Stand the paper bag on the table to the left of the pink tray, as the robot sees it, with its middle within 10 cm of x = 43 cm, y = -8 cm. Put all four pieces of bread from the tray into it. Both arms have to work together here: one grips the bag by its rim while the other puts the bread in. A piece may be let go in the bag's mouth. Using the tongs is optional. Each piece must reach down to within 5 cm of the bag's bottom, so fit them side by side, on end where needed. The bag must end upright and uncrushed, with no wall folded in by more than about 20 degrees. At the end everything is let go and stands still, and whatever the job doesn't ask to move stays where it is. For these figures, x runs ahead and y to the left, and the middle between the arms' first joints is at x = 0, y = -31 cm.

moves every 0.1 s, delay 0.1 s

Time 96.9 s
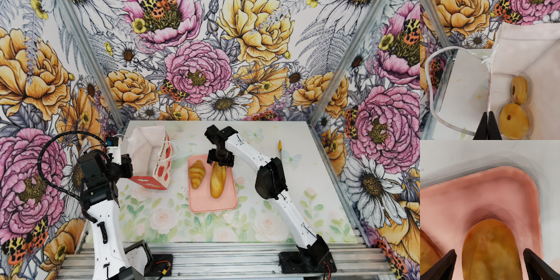C550 R515719395497600509599504484079 L423660367505546589600498496002

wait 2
R499501500500500500495
R499501501500500500495
R499501501500500500492
R499501501500500500492
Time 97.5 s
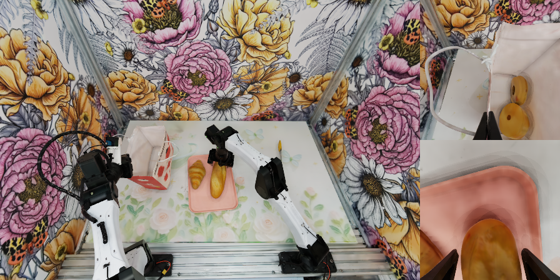C550 R515719395497600508599504484072 L423660367505546589600498496002

R500501500500500500492
R500500500500500500492
R500500500500500500492
R500500500500500500492
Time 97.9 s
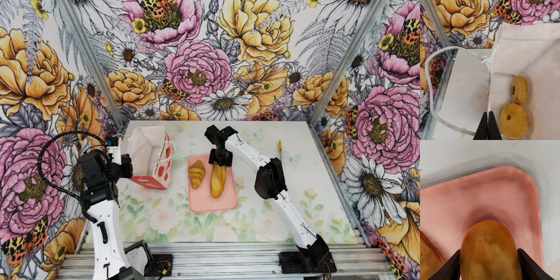C550 R515719395497600508599504484061 L423660367505546589600498496002

R500500500500500500492
R500500500500500500492
R500500500500500500492
R500500500501500500495
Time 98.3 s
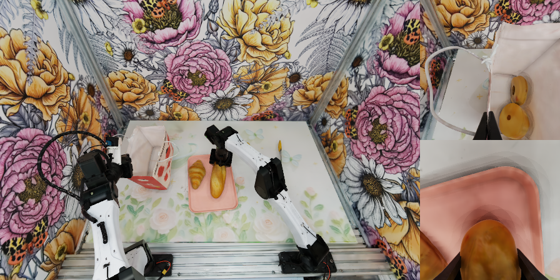C550 R515719395497600508599504484055 L423660367505546589600498496002

R500500500500500500495
R500500500500500500506
hold
hold
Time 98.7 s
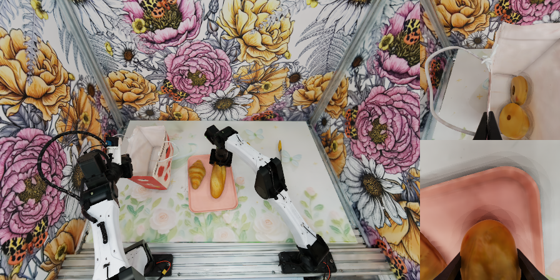C550 R515720395497600508599504484055 L423660367505546589600498496002

hold
R503489496
R505479492
R507466487502499501500 L495499502499501498500
R507452483504499502500 L490499504499501496500
R504449487505498503500 L491498505499502496500
R494444491511496506500 L491495506499502496500
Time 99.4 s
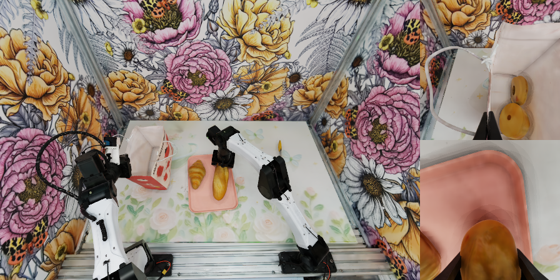C550 R518715391499600506599502484055 L421661368505547588600495497002

R487446491515494506500 L493493505499503496500
R483451488515493506500 L492492506499503496500
R475448491519492508500 L490493506500503495500
R472445494522491509500 L490493506500502495500
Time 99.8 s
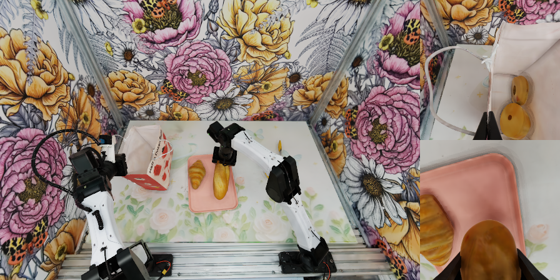C550 R516703387495599514599507488055 L418662369509549587599490495002

R476450496521492508500 L491493505500502495500
R475447498522491508500 L491494506500502496500
R475446498523491509500 L491495506500502496500
R477449498521492508500 L492495505500502496500
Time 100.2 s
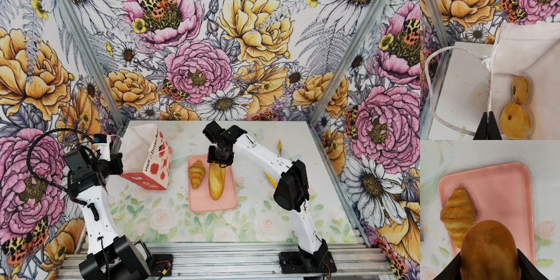C550 R510692383487595529599514497055 L414663371512550586599485495002

R476447496522492509500 L495494504
R474443496523491510500 L498494503
R477446496522492509500 L499493503
R475443496523492510500 L499493502
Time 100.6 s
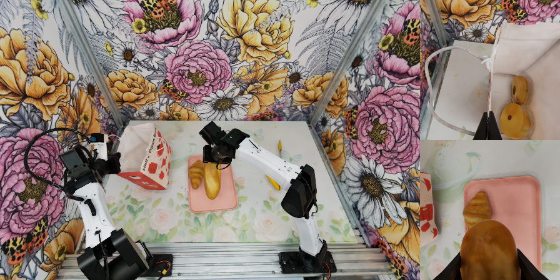C550 R504682380479589541598519508055 L413663371514551585598482494002

R475441496524492510500 L499493502
R477444496523492510500 L499493502
R476441495524492510500 L499493502
R476438495524492511500 L499493502
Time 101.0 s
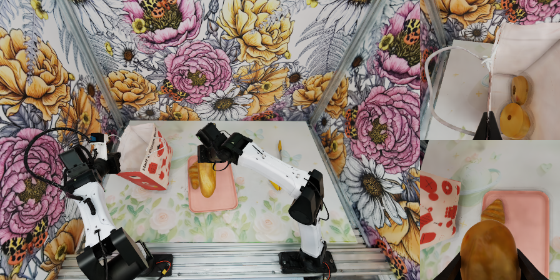C550 R497671377470580552595523520055 L413663371515551585598482494002

R477440495523493511500 L499493502
R476438494523492512500 L499493502
R476436493524492512500 L499493502503500502500
R478438493523493512500 L499493502503500502500
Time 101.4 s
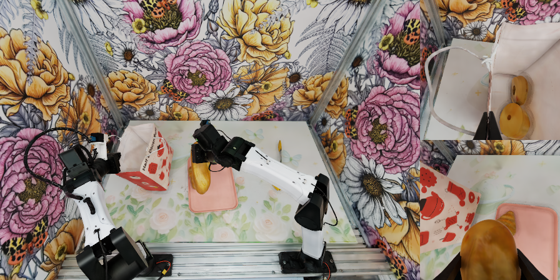C550 R491661374461569561592524531055 L413664371516552584598481494002

R478435492524492512500 L499493502503500502500
R478432491524492513500 L499493502503500502500
R480434492523493513500 L499493502503500502500
R479432490524493513500 L499493502503500502500
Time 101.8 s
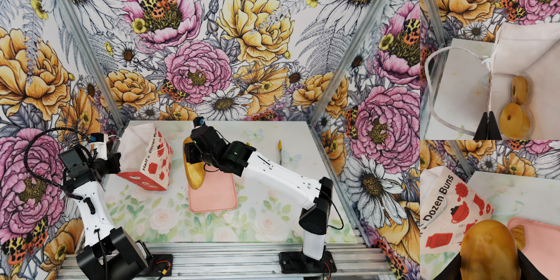C550 R484650371452556567587523543055 L413664371516552584598481494002

R479429489524492514500 L499494502502500502500
R481431489523493513500 L499494502502500502500
R481427487524492514500 L499494502
R481422486525492516500 L499495502
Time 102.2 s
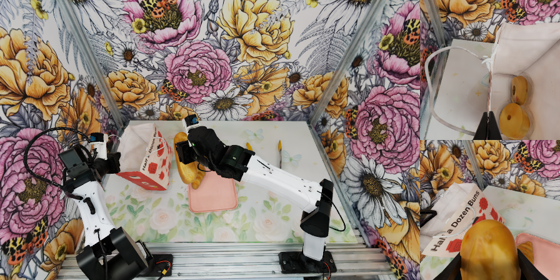C550 R477641368444543571582520554055 L413663371515551585598481494002

R487429489520494515500 L499496501
R490430489519495515500 L500498500
R488427489520494516500
R483423486523492517500
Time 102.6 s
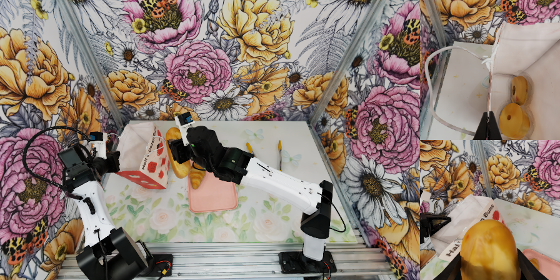C550 R472632366437531571577516561055 L412662372515550585598482493002

R482427485522492517500
R476429484524490518500
R470434485525489517500
R474448488521491515500
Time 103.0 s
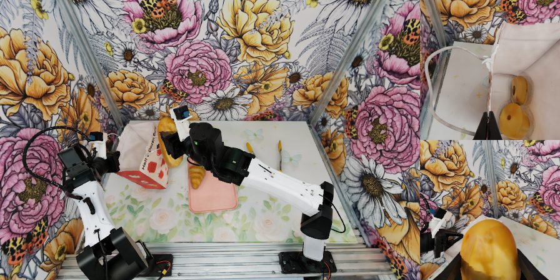C550 R467618364431512571572512568055 L412662372515550585598482493002

R470452488522490516500
R469451487523489517500
R463450488526487521500
R460452489528486522500
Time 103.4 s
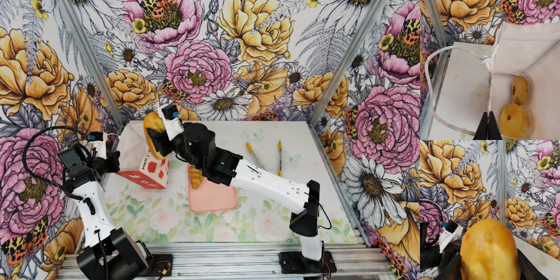C550 R457613364425496566566505575055 L412662372515550585598482493002

R460458489528485523500
R461460490529486523500
R468473492526487518500
R474485494524489513500
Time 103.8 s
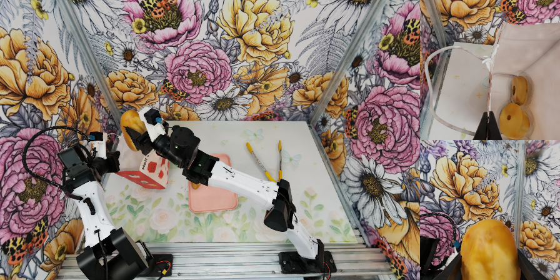C550 R439611364419470550554497584055 L412662372515550585598482493002

R484490495520492508500
R489497498517495503500
R492506498514497499500
R496504496511498498500
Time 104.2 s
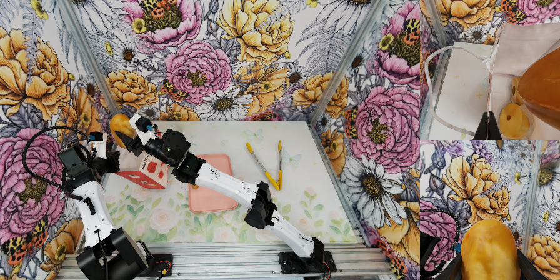C550 R433616366416465542549487586055 L412662372515550585598483494002

R494512498510498496500
R491521502509499494500
R491522503508499495500
R491525504506500494500
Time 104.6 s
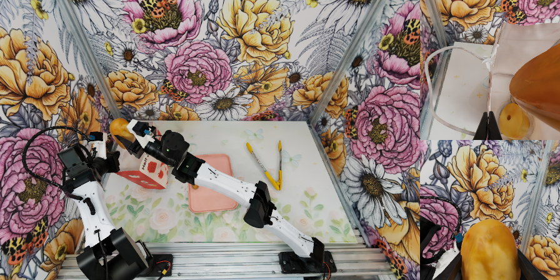C550 R431621366414468539547478586055 L412662372514550585598483494002

R492523503505500495500
R494518502505499496500
R495514501505499497500
R496512501505499498500
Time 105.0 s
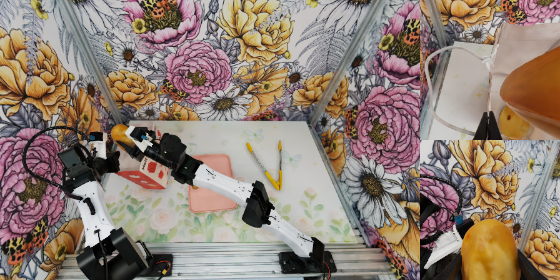C550 R428630368412474539545473585055 L412662372515550585598482494002

R497511501504499499500
R498510501504499500500
R499508500504499501500
R501505500504499502500
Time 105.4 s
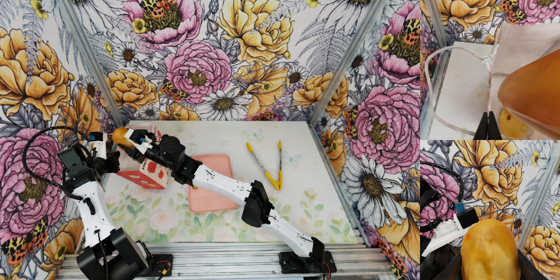C550 R427635369411478539544471585055 L412662372515550585598482494002

R503499499505499504500
R504490498505499506500
R506480497506499507500
R506474496506499508500
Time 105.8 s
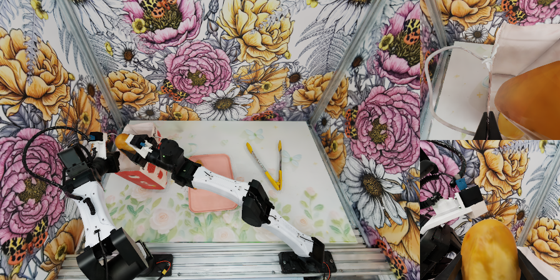C550 R426642370410482539543470585055 L412662372514550585598482494002

R506475495506499508500
R506475495506499508500
R506476495506499507500
R505478496505499507500
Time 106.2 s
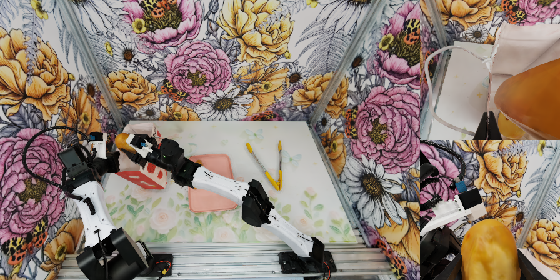C550 R426641370410480539543470585055 L412662372514550585598483494002

R505480496504499505500
R505483497503500504500
R504488498501500503500
R503490499
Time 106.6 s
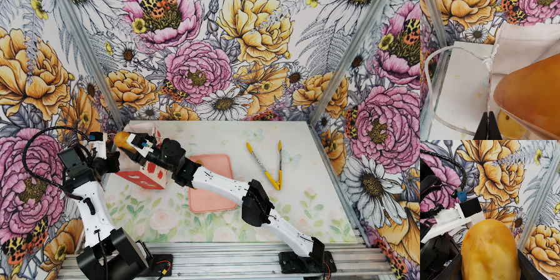C550 R427639369411475537544468584055 L412662372514550585598483494002

R503491499
R503491499
R502491499
R502494499
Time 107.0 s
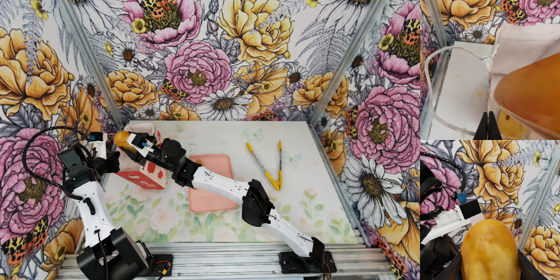C550 R427638369411474537544468584055 L412662372514550585598483494002

hold
hold
R499502501
R499503501
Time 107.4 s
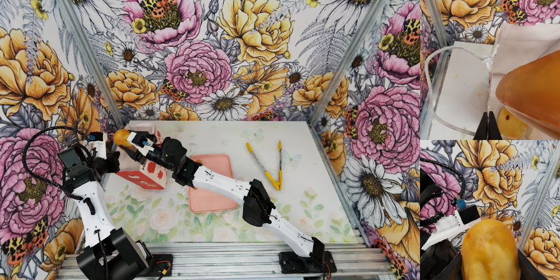C550 R428636369411473537545469584055 L412662372514550585598483494002

R499503500
R499503500
R499503500
R499503500
R499503500
R499503500
R499503500
R499503500500500499539
R499503500500500499539
R499503500500500499523
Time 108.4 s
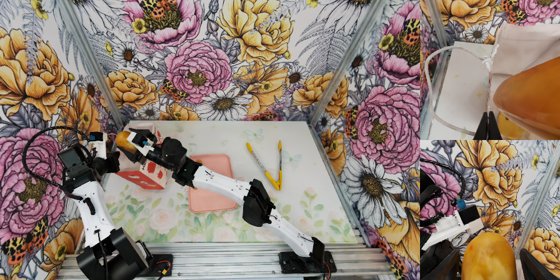C550 R428636369411473537545469584092 L412662372514550585598483494002

R499503500
R499503500
R499503500
R499502500
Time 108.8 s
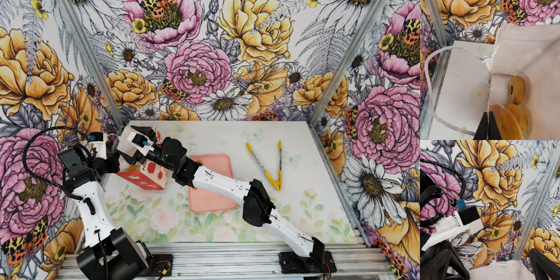C550 R428636369411473537545469584093 L412662371514551585598482494002

R499502500
R508500498497502498500
R517498496494503497500
R532494493489506497500
